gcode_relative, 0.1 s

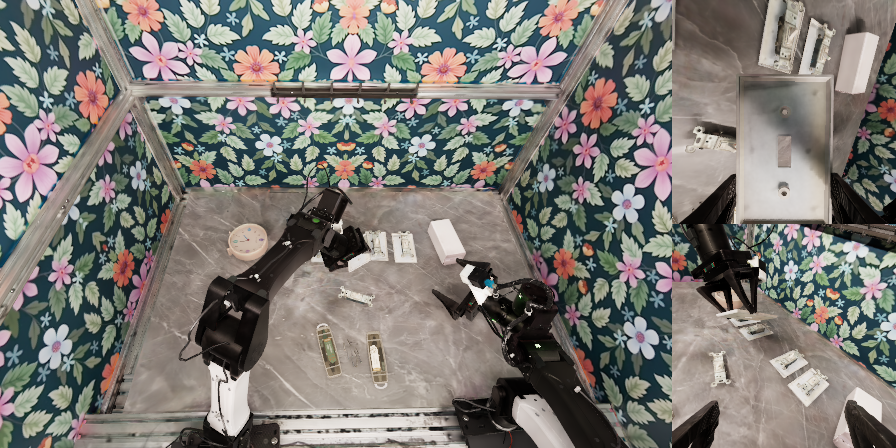R 260 -210 208, 78 60 -19, 63 -73 28, 91. L 368 -11 164, 15 -57 -81, 13 -80 59, 66. Camera -108 106 923, 61 -8 -79, -11 -99 2

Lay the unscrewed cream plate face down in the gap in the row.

T1 G91 G1 X4.0 Y-4.9 Z-2.6 A-0.2 B1.7 C-1.7 S91.5
T2 G91 G1 X8.1 Y-0.6 Z-7.9 A2.2 B-1.3 C-0.4 S25.2
